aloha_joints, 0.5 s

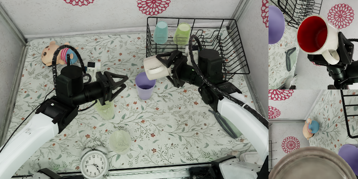R joints 13 76 51 -1 -31 71, 369 -126 237, 64 68 -35, -15 -34 -93, 85. L joints -30 75 51 3 33 -83, 295 25 258, 40 -87 -30, 19 -24 95, 36. Camera -40 -3 835, 47 -1 -88, -7 -100 -2
[-0.519, 1.301, 0.887, 0.046, 0.577, -1.447, 0.38, 0.226, 1.329, 0.882, -0.015, -0.539, 1.232, 0.91]

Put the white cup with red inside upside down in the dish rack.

[-0.564, 1.434, 1.092, -0.344, 0.438, -1.207, 0.39, 0.128, 1.542, 1.234, -0.382, -0.535, 0.864, 0.68]
